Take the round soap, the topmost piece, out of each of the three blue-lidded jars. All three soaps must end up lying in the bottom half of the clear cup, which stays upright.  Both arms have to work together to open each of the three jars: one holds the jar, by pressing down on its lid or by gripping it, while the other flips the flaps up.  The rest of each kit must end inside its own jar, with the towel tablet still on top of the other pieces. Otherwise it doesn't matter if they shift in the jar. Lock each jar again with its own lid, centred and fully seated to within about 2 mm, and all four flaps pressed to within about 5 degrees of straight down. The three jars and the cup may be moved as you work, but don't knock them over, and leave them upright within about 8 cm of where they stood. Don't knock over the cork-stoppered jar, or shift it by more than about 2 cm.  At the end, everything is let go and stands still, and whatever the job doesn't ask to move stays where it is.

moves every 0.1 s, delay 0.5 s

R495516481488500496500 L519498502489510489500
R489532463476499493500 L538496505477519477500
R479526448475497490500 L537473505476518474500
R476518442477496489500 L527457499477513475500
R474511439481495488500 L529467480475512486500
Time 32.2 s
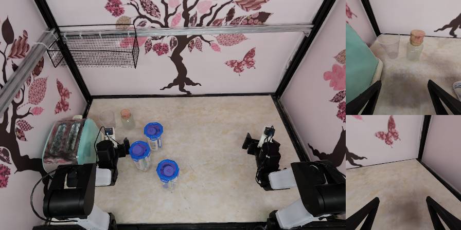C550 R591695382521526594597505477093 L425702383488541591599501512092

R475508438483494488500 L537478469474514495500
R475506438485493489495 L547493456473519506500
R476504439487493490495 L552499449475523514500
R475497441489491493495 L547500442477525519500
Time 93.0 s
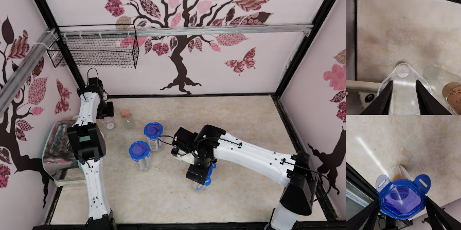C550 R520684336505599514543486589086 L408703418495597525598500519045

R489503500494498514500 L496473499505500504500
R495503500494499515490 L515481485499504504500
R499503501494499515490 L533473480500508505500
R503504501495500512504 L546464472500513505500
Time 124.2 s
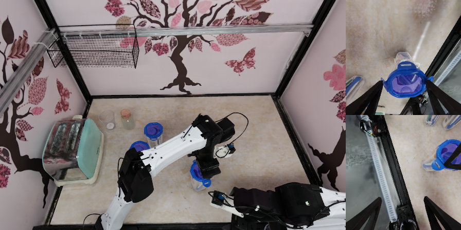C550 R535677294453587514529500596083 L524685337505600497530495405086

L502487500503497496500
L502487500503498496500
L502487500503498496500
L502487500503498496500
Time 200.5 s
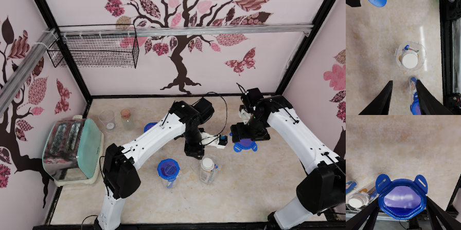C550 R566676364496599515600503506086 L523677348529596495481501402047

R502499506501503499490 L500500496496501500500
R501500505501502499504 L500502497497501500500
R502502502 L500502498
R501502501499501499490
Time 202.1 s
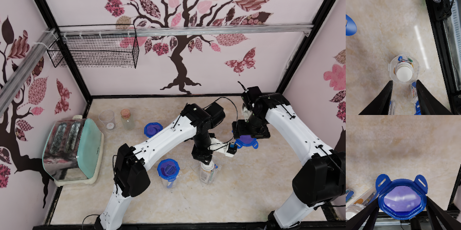C550 R568679368500599515600500499086 L528679344528595490468499405047

L500515497
R500499500500500500504 L500512497
L500507497
R500499500501500500490 L502499498
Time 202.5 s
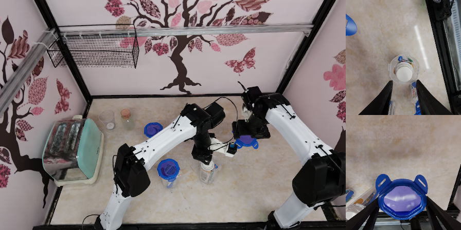C550 R568679368500599515600500498086 L529679344528595490468500405047

L501498498
R500500499500500500504 L500498497
L500498496
R500500500500500500490 L500497497
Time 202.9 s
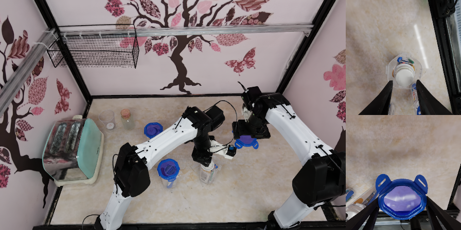C550 R568678368500599515600500498086 L528683344527596489468498405047

L500495498
R500500500500500500504 L500494499
L500495499
R500500500500500500490 L500496499
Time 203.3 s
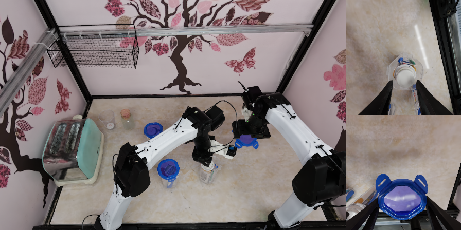C550 R568678368500599515600500498086 L529684345527596489468498405047

hold
R500500500500500500504
hold
R500500500500500500490 L502504501
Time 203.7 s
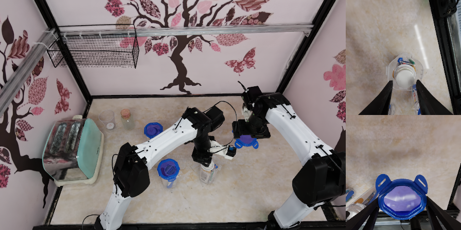C550 R568678368500599515600500498086 L529684344528596489468499405047

L503506502500500499500
R500500500500500500504 L504509502
L503511502
R500500500500500500490 L502510500500500500500
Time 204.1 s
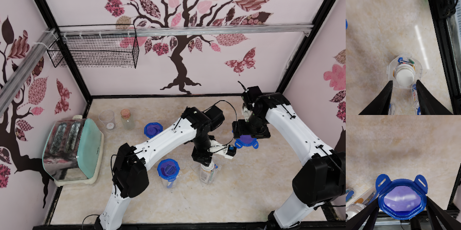C550 R568678368500599515600500498086 L529683344528595490468499405047

L501510499
R500500500500500500504 L501506499
L501502500
R500500500500500500490 L501499502
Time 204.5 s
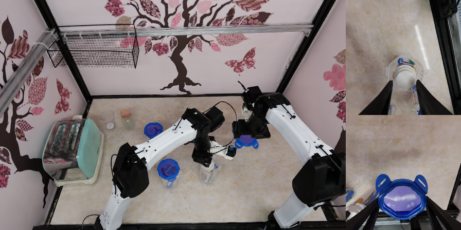C550 R568678368500599515600500498086 L529685344528595490468499405047

hold
R500500500500500500504
hold
R500500500500500500490 L500500501500500500486
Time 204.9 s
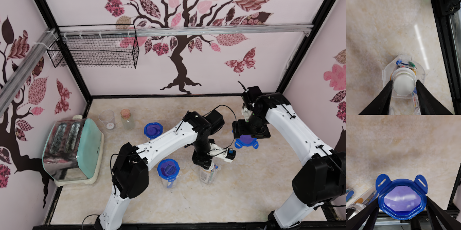C550 R568678368500599515600500498086 L529688344528595489468499405047

L500500501500500500486
R500500500500500500504 L500500501500500500492
L500499501500500500494
R500500500500500500490 L501500500500500500494
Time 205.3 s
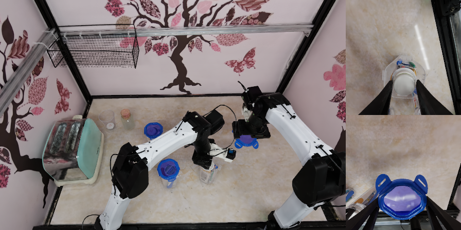C550 R568678368500599515600500498086 L529688344528595489468499405047

L501499500500500500494
R500500500500500500504 L501500500500500500504
hold
R500500500500500500490
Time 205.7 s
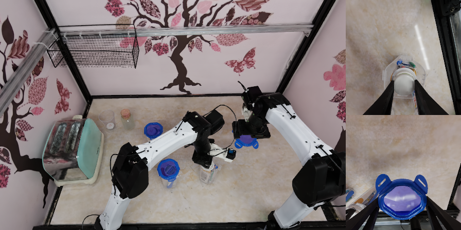C550 R568678368500599515600500498086 L529688344528595489468499405040

hold
R500500500500500500504 L496497499499500502500
L492495496497500504500
R500500500500500500490 L487491493496500505500
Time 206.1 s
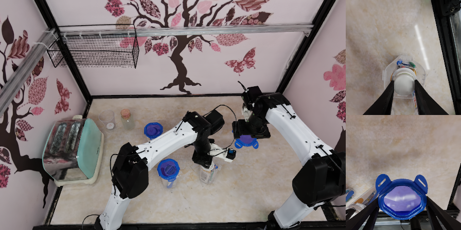C550 R568678368500599515600500498086 L529688344528595489468499405040

L483490489494500508500
R500501498499499500504 L489483493496499506500
R500501496 L496473500498497503500
R495499490498498501490 L488479511498491504500
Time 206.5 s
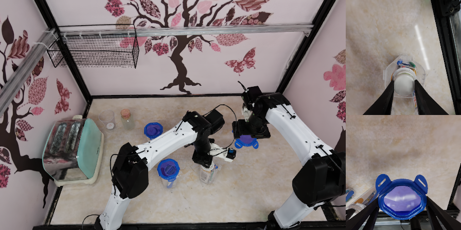C550 R568678368500599515600500498086 L529687344528595490468499405040

R491498484496496501490 L475491519496485507500
R487496478495494502504 L457504528493478510500
R482496473495492503500 L447509535493473511500
R478495470494491503490 L442509538494471511500
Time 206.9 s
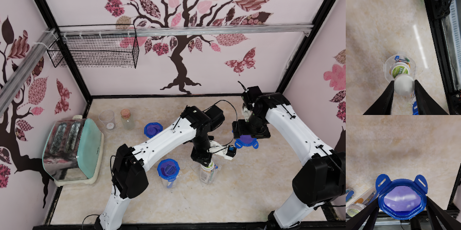C550 R568678368500599515600500498086 L528678342528596489468498405040

R477496468494491504490 L440507538495470510500
R476496467493491504504 L437505536496469509500
R476497467493492504500 L434503535497468509500
R475497466493492504490 L432502535498467508500
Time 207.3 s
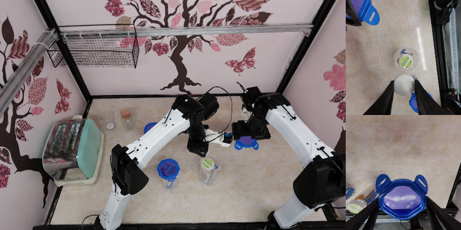C550 R567677365500599514600500501086 L521670349529595492483497402040

R475498466493493504490 L432502535499467508500
R475499466493493504504 L432504535499467507500
R475499466493494504500 L432505536499467507500
R475500466493494504490 L432506537500466506500
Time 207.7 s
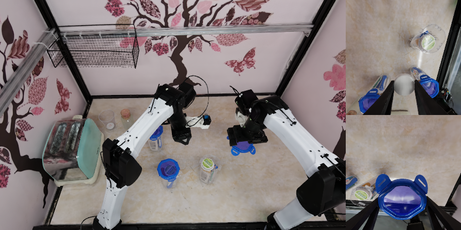C550 R560674358497599512599502511086 L504672363524597497515493401040

R475500466493494504490 L433507539502466505500
R475500468493494504504 L434513540502466505500
R476500469494495504500 L434519542502466505500
R476502471494495505490 L435523545502466504500
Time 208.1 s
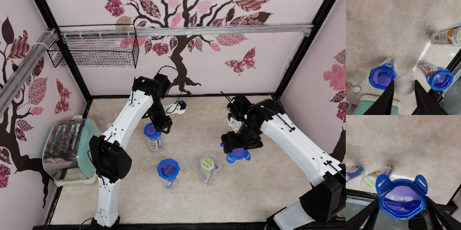C550 R553672349494599508598505520086 L483672376520598504548494413040

R476502472494495505490 L434526546503465504500
R479505477494495504504 L433528545504465503500
R482508481494495503500 L434528543505466503500
R487510491495497502490 L435528542506466502500
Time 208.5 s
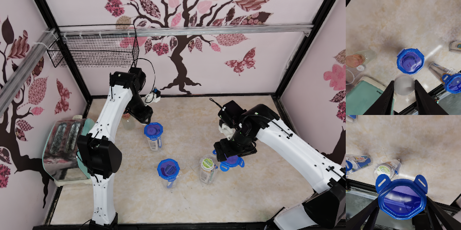C550 R544671341490599505596508528086 L462671387514598512576497435040

R490510499496498501490 L436528541506467501500
R490511505496499501504 L438529538506469501500
R490513507496499501500 L440530535506471500500
R491513508496500501490 L445531526504476500500
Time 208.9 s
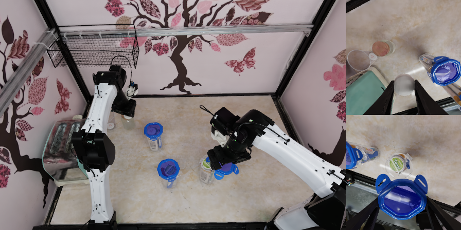C550 R538671334487599501593512534086 L441676399507598519594500466040

R492511508496500501490 L449530520502480500500
R494508506497499501504 L465523514501487501500
R494507504497499501500 L480517510500492502500
R494504502498498501490 L491513505499496502500
